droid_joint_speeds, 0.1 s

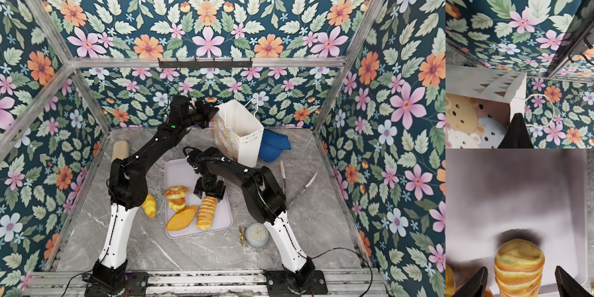R joints 43 130 109 -72 -6 55, 303 -5 47, -13 3 -99, -22 -98 0, 73. L joints -22 136 124 3 29 -85, 600 -32 273, 61 -77 -16, 9 -13 99, 0. Camera -124 -52 893, 63 -1 -77, -1 -100 0

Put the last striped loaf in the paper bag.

[0.00, 0.01, -0.11, 0.11, 0.00, 0.00, 0.22, 0.00, 0.00, -0.01, 0.01, 0.00, 0.00, 1.00]
